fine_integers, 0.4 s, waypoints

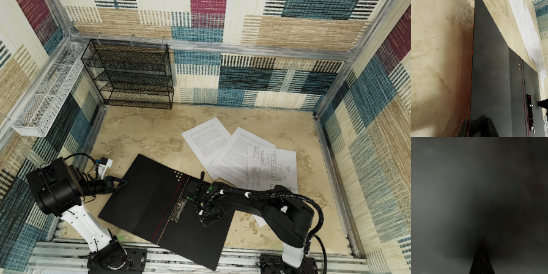R 161 -23 14, 1 0 -100, 53 -85 0, 0. L 283 349 28, 42 -76 -50, -19 -61 77, 16. Camera -110 11 967, 57 0 -82, 4 -100 3
16129,-2349,1430,30173,8663,115,0,28278,34932,2806,21474,350,5910,1551

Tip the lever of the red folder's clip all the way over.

15824,-2604,1030,30132,8596,-220,0,29058,35292,2463,21589,-309,6703,1106
